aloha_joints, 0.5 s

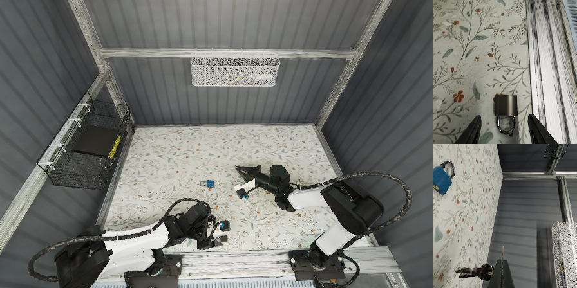R joints 31 94 29 54 -18 -94, 332 -34 149, 62 76 -18, 12 13 98, 1. L joints -57 59 15 -6 21 23, 86 63 47, 2 -69 -72, -100 -4 0, 54. Camera -151 86 890, 65 -2 -76, -3 -100 1
[-0.990, 1.026, 0.263, -0.111, 0.360, 0.410, 0.58, 0.549, 1.639, 0.504, 0.944, -0.318, -1.633, 0.01]

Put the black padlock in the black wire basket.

[-1.034, 1.167, 0.230, 0.068, 0.336, 0.380, 0.59, 0.549, 1.638, 0.504, 0.946, -0.318, -1.633, 0.00]
